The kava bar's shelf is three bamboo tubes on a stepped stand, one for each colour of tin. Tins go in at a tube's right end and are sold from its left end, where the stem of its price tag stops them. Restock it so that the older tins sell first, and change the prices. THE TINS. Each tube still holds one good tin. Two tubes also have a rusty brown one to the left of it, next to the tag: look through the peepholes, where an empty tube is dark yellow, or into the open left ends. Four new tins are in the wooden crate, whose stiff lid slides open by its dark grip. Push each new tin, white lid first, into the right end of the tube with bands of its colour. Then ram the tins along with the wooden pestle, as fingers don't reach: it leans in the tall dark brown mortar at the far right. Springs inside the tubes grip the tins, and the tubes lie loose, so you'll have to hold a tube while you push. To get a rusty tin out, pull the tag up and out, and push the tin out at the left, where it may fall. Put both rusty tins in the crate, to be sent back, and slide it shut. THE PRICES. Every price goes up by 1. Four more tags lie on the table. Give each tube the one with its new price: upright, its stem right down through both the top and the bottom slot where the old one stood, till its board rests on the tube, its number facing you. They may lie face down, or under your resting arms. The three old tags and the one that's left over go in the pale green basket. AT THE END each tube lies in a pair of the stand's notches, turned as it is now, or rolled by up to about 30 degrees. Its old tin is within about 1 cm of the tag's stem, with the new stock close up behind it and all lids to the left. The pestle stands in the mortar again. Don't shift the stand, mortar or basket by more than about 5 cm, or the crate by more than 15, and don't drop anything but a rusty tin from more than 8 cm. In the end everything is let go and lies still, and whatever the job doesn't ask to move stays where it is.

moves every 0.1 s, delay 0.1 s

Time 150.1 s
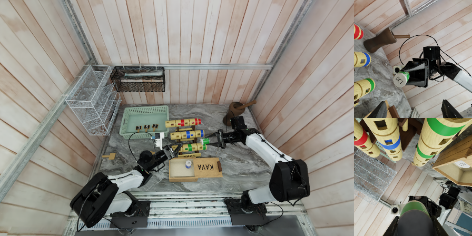C551 R542682354412546512516553417034 L505670344585490551518414453062

R532520502510500504490 L504520502506508519500
R530523503510500504490 L504514503507507518500
R529525506510500505490 L504513503508507518500
R527529508510500505490 L503514503507507518500
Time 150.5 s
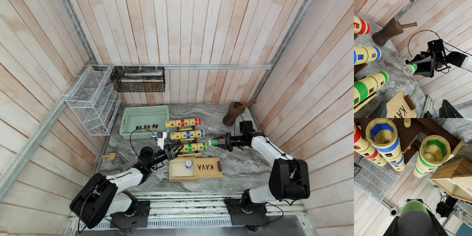C551 R554689355413544520512560421034 L505675344589501545529421445062

R526531509511500505490 L502515504507507518500
R524530510512501505490 L501515504507507518500
R511532511513501505490 L501515503507507518500
R498535512514501505490 L501516503507507518500
